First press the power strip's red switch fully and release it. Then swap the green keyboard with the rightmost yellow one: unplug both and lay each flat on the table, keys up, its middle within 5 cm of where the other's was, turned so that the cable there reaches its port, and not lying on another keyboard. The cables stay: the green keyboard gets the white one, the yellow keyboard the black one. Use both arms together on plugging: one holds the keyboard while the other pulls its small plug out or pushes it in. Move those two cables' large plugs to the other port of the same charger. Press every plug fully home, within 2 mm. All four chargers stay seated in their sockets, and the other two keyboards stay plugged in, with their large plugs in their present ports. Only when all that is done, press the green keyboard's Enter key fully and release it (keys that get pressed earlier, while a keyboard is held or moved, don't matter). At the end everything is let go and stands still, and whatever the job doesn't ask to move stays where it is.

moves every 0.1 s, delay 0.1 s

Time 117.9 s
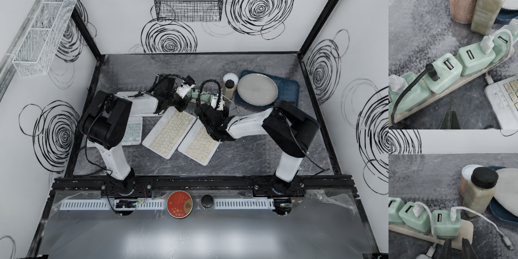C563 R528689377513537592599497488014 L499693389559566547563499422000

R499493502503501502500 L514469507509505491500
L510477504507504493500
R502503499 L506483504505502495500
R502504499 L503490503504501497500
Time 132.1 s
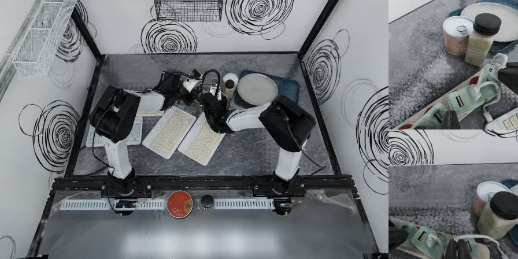C563 R525687388504535594600500496005 L509689395568555549558499419000

L498506498
L498507498
L498507498498499502500
R499500500 L498506498
R499501500 L498506498
R499502500 L498506498
R500504500 L498506497
R499505500 L498506498
R499507500 L498506498
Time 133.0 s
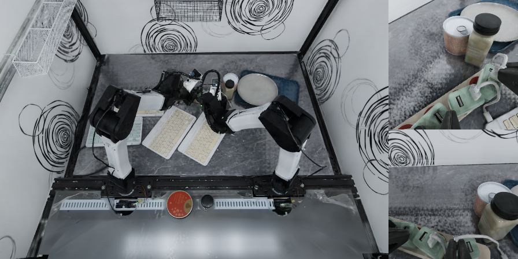C563 R525687388504534594600501496005 L509689395568555549558499419000

R501509500 L498506498
R503511501 L499506498
R503519499498500497495 L498506498
R503525497496499495495 L498506498
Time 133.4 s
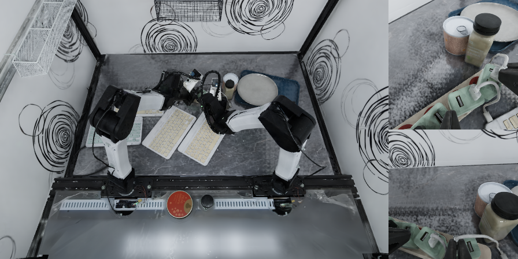C563 R525687388503533594600502496005 L509689395568555549558499419000

R503527498494499495495 L498506498
R503526499494499494495 L498506498
R503525500494499494495 L498507498498499502500
R504527501493499494495 L498506498
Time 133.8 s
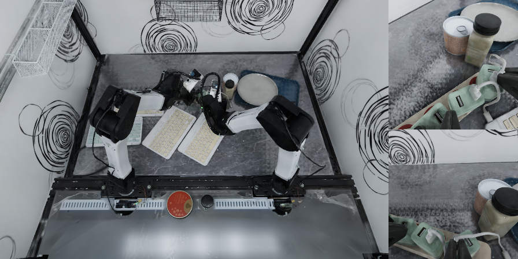C563 R525689387503534594600500496005 L509689395568555549558499419000

R505533498491499492495 L498506498
R506540495489498491495 L498506498
R507546493487498489495 L498506498
R509552490486497488495 L498507498498499502500
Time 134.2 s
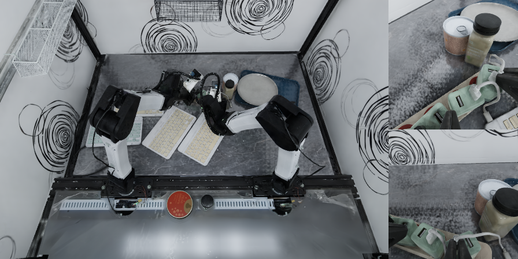C563 R525689387503534594600500496005 L509689395568555549558499419000

R510558484483497486495 L498506498
R512563479481496484495 L498506498
R514566479479496483495 L498506498
R516569480478496482495 L498506498
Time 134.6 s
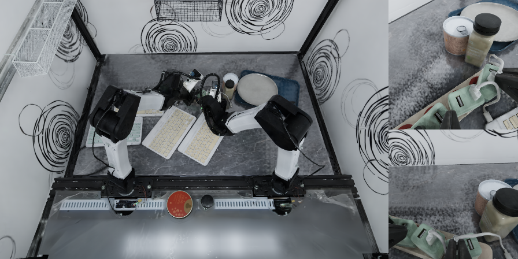C563 R525689388503533594600501496005 L509689395568555549558499419000

R516569480478496482495 L498506498
R516568480478496482495 L498507498498499502500
R516568480478496482495 L498506498
R516568480478496482495 L498506498
R512554486483497486495 L498506498
R509540491488498490495 L498506498
R505526497493499494495 L498506498
R501513502497501498495 L498506498
R502514501497500498495 L498506498
R502516501496500497495 L498506498
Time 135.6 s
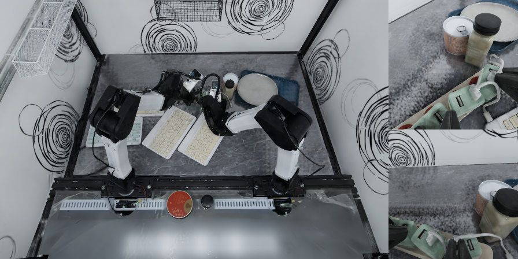C563 R525689388503532595600501496005 L509689395568555549558499419000

R502516501496500497495 L498506498
R501516501496500497495 L498506498
R501516501496500497495 L498506498
R501516501496500497495 L498506498
R501516500496500497495 L498506498
R501515499496499497495 L498506498
R501515499496499497495 L498506498
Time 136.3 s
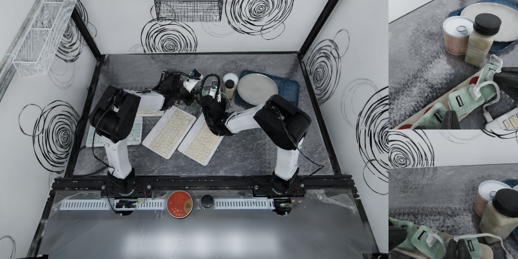C563 R525689388504532595600501495005 L509689395568555549558499419000

R500514498496499497495 L498506498
R500515498495499497495 L498506498
R500515498495499497495 L498506498
R500515498495499497495 L498506498
R500515498495499497495 L498506498
R500514498495499497495 L498506498
R500514498495498497495 L498506498
R500515498495498497495 L498506498
R501514498495495497495 L498506498
R501514498495492497495 L498506498
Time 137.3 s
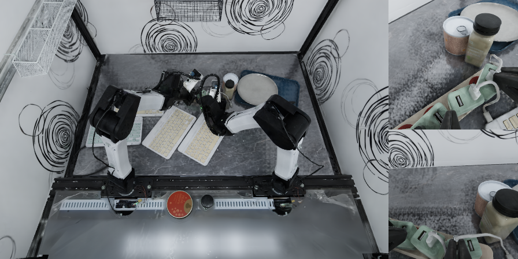C563 R525689388504531595600501495005 L509689395568555549558499419000

R501514497494490497495 L498506498
R501514497494487497495 L498507498498499502500
R501514496493486496495 L498507497
R502514495493485496495 L498506498
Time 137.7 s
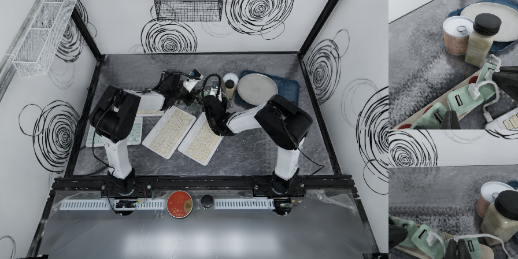C563 R525689389499532595600502500005 L509689395568555549558499419000

R504525492490488493495 L498506498
R506535489488490491495 L498506498
R508545486485493488495 L498506498
R511554483483493486495 L498506498
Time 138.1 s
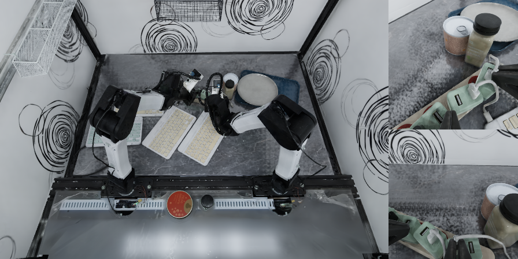C563 R525689389492533594600502508005 L509689395568555549558499419000

R514560478481494484495 L498506498
R516564471479494483495 L499506498
R518567471478494482495 L499506498
R519571471476494480495 L498506498
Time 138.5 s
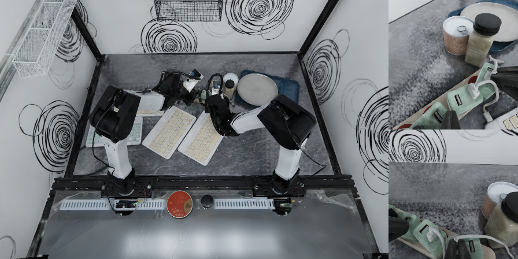C563 R525690388491533594600502509005 L509689395568555549558499419000

R519570472476495480495 L498506498
R518570472476494480495 L498506498
R518570472476494480495 L498506498
R518570472476495480495 L498506498
R514554478481495485495 L499506498
R509538485487496489495 L498506498
R504522491492497494495 L498506498
R500507497498498498495 L498506498
R500508497497498498495 L498506498
R500509497497498497495 L499506498
R501509497497498497495 L498506498
R500509497497498497495 L498506498
R500509497497498497495 L498506498
R500509497497498497495 L498506498
R501509497497498497495 L498506498
R501509497497498498495 L499506498
R500509497497498498495 L499506498
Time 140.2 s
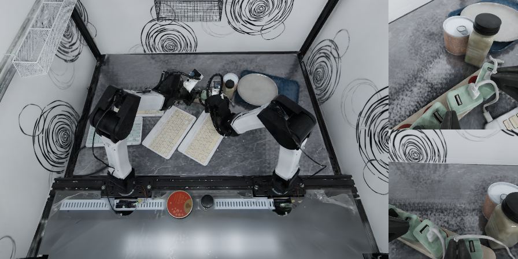C563 R525690389490533594599501510005 L509689395568555549558499419000

R501509497497498498495 L498506498
R501509497497498498495 L498506498
R501509497497498498495 L498506498
R501509497497498498495 L498506498
R500505499498499499495 L499502498499499502500
R500501500500500500495 L500498499500499502500
R500501500500500500514 L500495500501499501500
L501491501
R500501500500500500506 L497465500509500496500
R501495501 L494439499516501491500
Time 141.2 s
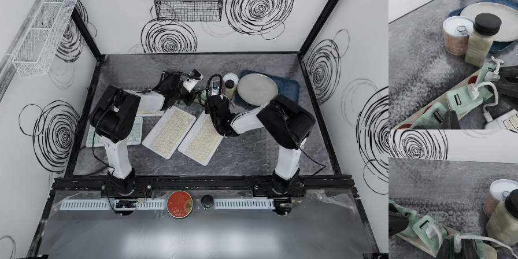C563 R524692388489535593599500511017 L509689395568555549559499419000

R501492501 L484435495517499490514
R502489500 L481424501522497488506
R505475493504503502500 L475424512524492488506
R508461486506504504500 L471434516522488490500
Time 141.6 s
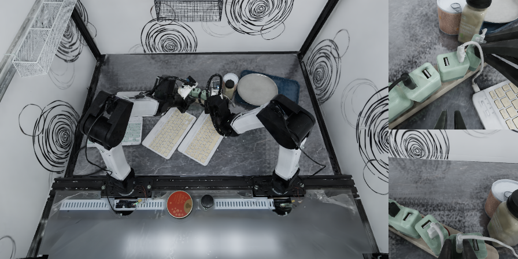C563 R524692388488535593599501512014 L501691386566560545560495420006

R511457473506505505500 L466452517519483493508
R509453464508506506500 L462463520516479496506
R500468456505504505500 L461468524516477497510
R494485451500503503500 L462468529517476498507
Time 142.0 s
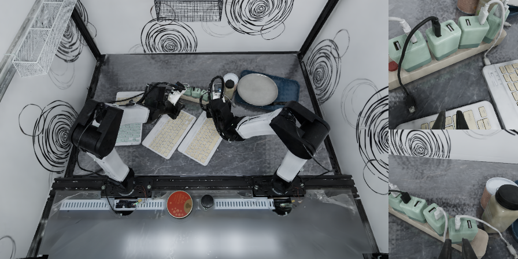C563 R525687378487536592599499514014 L488697380556566550571492430013

R481503445495499501500 L470466533517479499507
R471511441492496501500 L478463538518483499500
R459505442493491502500 L490463544518488499500
R450497446495487503500 L497470544515492500500
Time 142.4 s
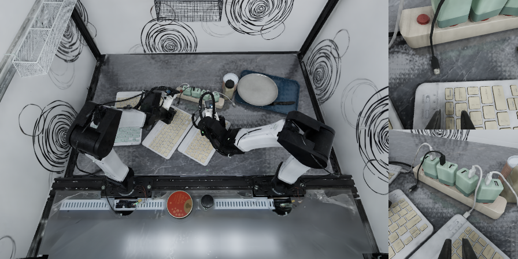C563 R516692358479546586597496526014 L478704378541574553583494444021

R438488452497483504505 L503476543513495501500
R429486454498479505505 L507475545512497500500
R425486455498476505506 L507473539513497499500
R423486454497475505500 L505473533514498499500
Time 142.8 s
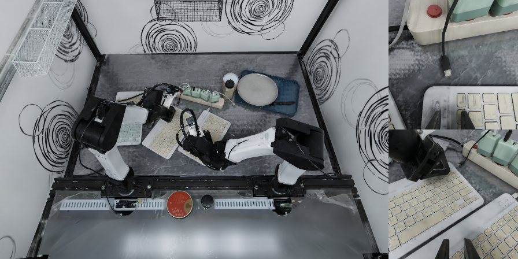C563 R498695340462554575588496547019 L477707382536577552585496447021

R423485459498475505500 L504472528514498498500
R422484464498475505500 L503472528514498498500
R428486482499481505500 L504472528514498498500
R433487497500485505500 L504472528514498498500
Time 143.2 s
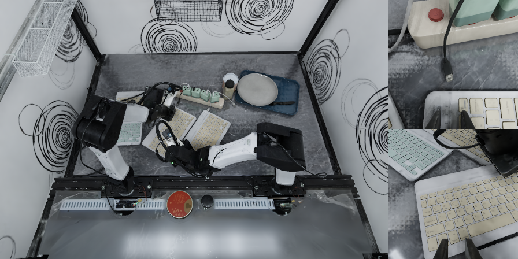C563 R476698327445559559572498569021 L477707382536578552585496447021

R441489515502492506500 L504473527514498498500
R446490527503496506500 L505473525513499497500
R455491534503499506500 L506473522512500496500
R460490534503500506500 L508474520512501496500
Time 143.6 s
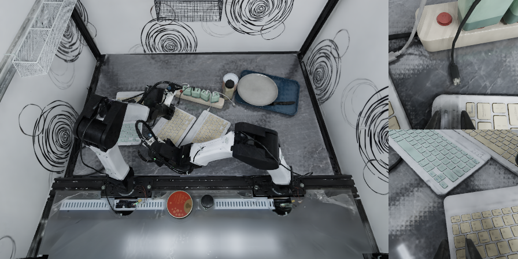C563 R459702330440561551565500576021 L476707385533577554586499449021

R469489526503500506500 L507478516510501496500
R473489521504500506500 L506483511508501497500
R480486514504501506500 L504487507506501498500
R485481510504501507500 L503490504504501498500
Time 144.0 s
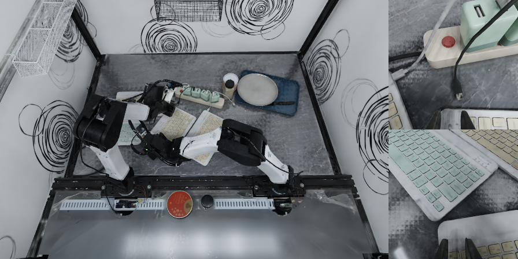C563 R452707337440563550564499577021 L477703388534573559586500450021

R488477508504502507500 L502493502
R488474508504502508500 L501495500
R489474508504502508500 L501498499
R489474508504502508500
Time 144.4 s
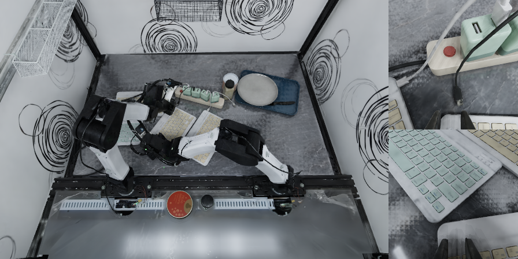C563 R451708337440563550563499578021 L478701390535570562586501450021

R490476508504502508500 L501501498
R492479507503502507500 L500502498
R495483506503502506500 L500502498
R497488504502502504500 L500502498
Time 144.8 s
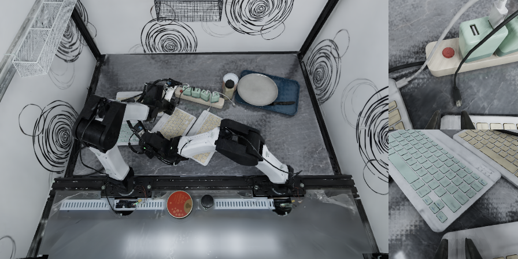C563 R449705338438560551563500577021 L478700390536570562586501449021

R499491503501501502500 L500502498
R500493501 L500502498
R500494500 L499502499
R500494500 L499502499
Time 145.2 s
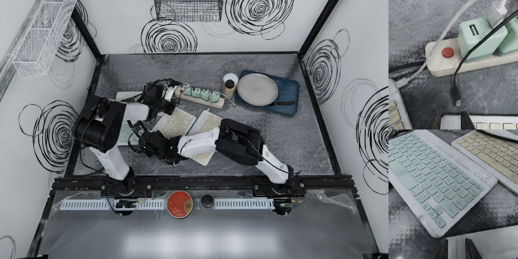C563 R449704339437558552564500577021 L478700390536570562586501449021

R500495500 L499502499
R500495500 L500502498
R500496500 L500502499
L499502499
L499502499
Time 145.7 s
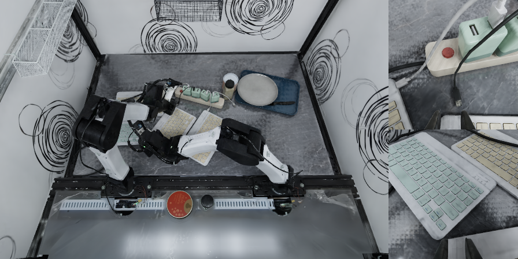C563 R448702339437557553564501576021 L478700390536570562586501449021

R501503499 L499502499
R501504499 L500502499
R501503499 L500502499
R501502499 L500501499
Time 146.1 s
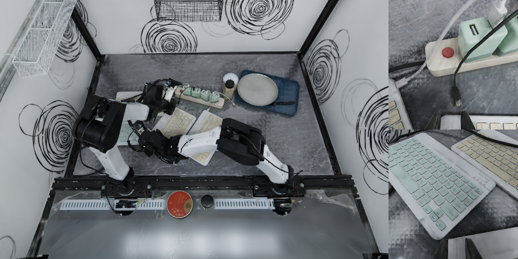C563 R448702339437557553564501576021 L478701390536570562586501449021

R500502499
hold
hold
R498504500501501502500 L498502508503488502500
R496507501501501504500 L496503517506477504500
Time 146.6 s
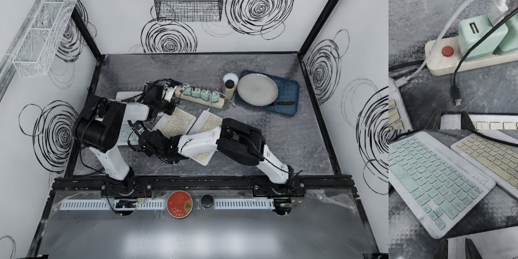C563 R449702339437557553564501576021 L478701389536570562586501449021

R496513501501501503500 L502508518505474502500
R498521501 L508514517502474499500
R502529500500501499500 L508514517501480496500
R505536499499501496500 L508510517501486495500
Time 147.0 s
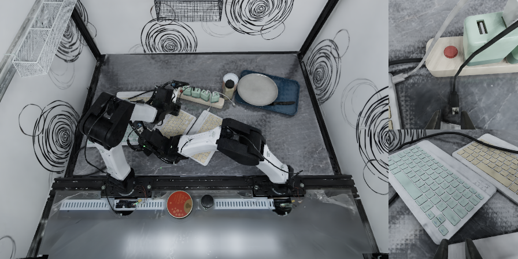C563 R447700339435554553564503576021 L481705391523571567593504464021

R509543498498501493500 L504510515501490496500
R513546496498501491500 L502512513500493497500
R512541497498501492500 L500509511501495498500
R511537497498501493500 L499506509501496499500
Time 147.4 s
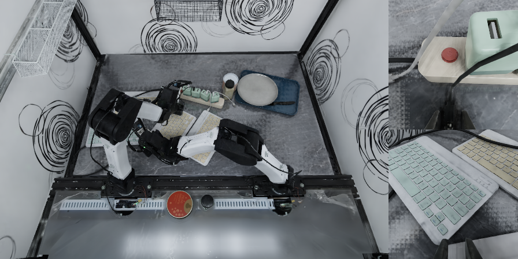C563 R447703339435555553564502576021 L483708393520572567596501471021

R510534498498501493500 L500501509502497499500
R510533497498501494500 L501501508502497499500
R510533497498501494500 L500501508502497499500
R510533497498501494500 L500502507502497499500
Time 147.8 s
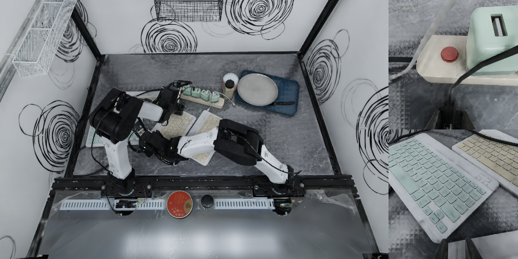C563 R447704339436556553564502576021 L483709393520572567596501471021

R509529498499501494500 L500501506502497499500
R505518499499501497500 L500501504
R503509499 L499500502
R503509499
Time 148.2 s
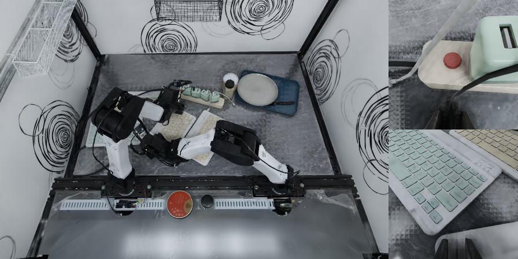C563 R449710339438558553565500576021 L483709395519570569596500473021

R503508499
R503508500
R504508499
R503508499
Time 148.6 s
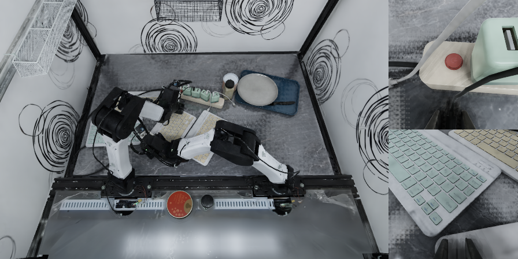C563 R449710339438558553565501576021 L483709395518570569597500474021

R504508499
R503508499500499497500
R504508499500499497500
R503507498500499497500
R503507498499499497500 L500501499499501500479
